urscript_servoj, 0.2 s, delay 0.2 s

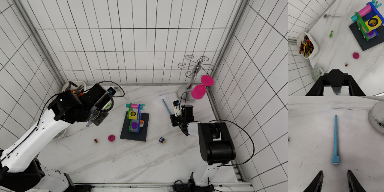R joints 2 100 42 15 -11 -10, 420 -257 47, 71 22 -67, 29 -96 0, 43. L joints -48 86 108 -88 -29 -2, 264 138 338, 60 6 -80, -50 -75 -43, 38. Camera -126 -65 893, 65 0 -76, 0 -100 -1
servoj([0.0292, 1.7479, 0.7330, 0.2608, -0.1900, -0.1694]) # right
rq_move(138) # right
servoj([-0.8448, 1.5075, 1.8922, -1.5391, -0.5114, -0.0380]) # left
rq_move(152) # left

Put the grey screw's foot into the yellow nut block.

servoj([-0.9819, 1.5907, 1.8579, -1.3729, -0.7855, -0.4766]) # left
rq_move(255) # left
